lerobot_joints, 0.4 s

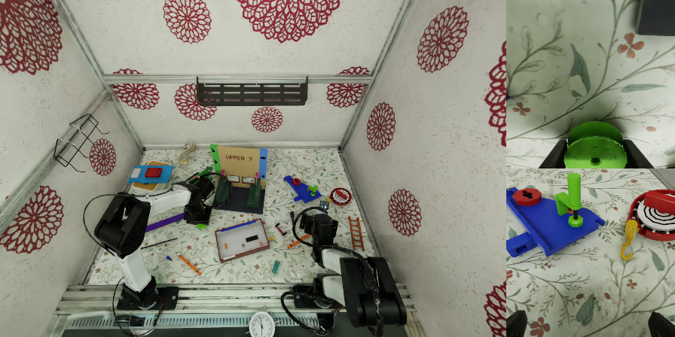R joints 1 70 6 28 13 9, 287 -337 46, 82 -21 -54, -25 -97 0, 93. L joints -27 106 65 -49 1 -23, 281 158 22, 0 -1 -100, -10 -100 1, 43. Camera -130 -64 879, 64 0 -77, -1 -100 0
{"right_j1.pos": 1.2, "right_j2.pos": 70.3, "right_j3.pos": 5.8, "right_j4.pos": 28.5, "right_j5.pos": 13.3, "right_j6.pos": 8.7, "right_grip.pos": 100, "left_j1.pos": -27.3, "left_j2.pos": 106.1, "left_j3.pos": 64.5, "left_j4.pos": -49.1, "left_j5.pos": 1.1, "left_j6.pos": -22.7, "left_grip.pos": 46}

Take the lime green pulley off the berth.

{"right_j1.pos": 1.2, "right_j2.pos": 70.3, "right_j3.pos": 5.8, "right_j4.pos": 28.5, "right_j5.pos": 13.3, "right_j6.pos": 8.7, "right_grip.pos": 100, "left_j1.pos": -27.3, "left_j2.pos": 106.6, "left_j3.pos": 64.1, "left_j4.pos": -48.4, "left_j5.pos": 1.1, "left_j6.pos": -22.7, "left_grip.pos": 0}
